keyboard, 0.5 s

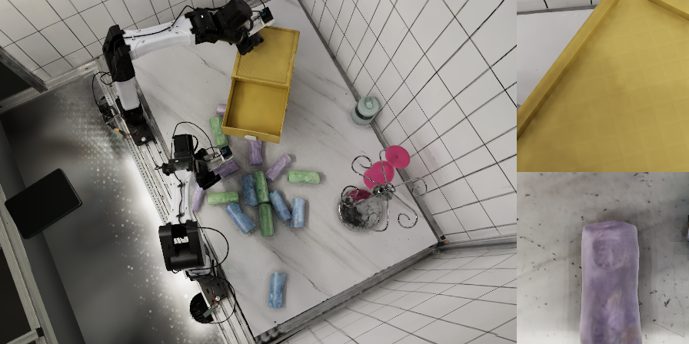R -149 1303 317, 37 90 22, 49 1 -87, 70. L 4 1155 707, 63 73 27, 38 1 -92, 0. Camera 1391, 0 97 23, 100 0 0

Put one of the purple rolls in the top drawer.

R> d17 f49 w7
